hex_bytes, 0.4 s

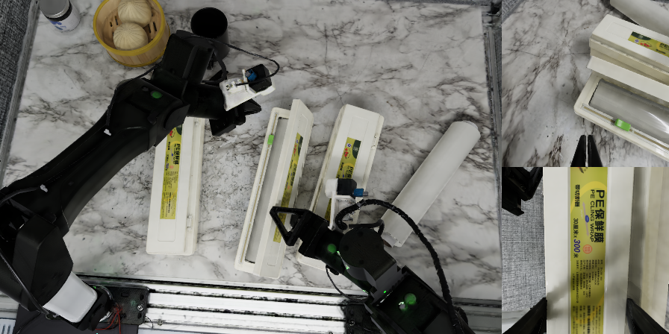R 64 654 46, -69 50 52, 52 85 -12, 72. L 4 641 253, 74 65 15, 21 -2 -98, 0. Camera 780, 0 98 21, 100 0 0

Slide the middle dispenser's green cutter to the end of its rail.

8077F97F48008008004A08028939357EE7F1836FFF
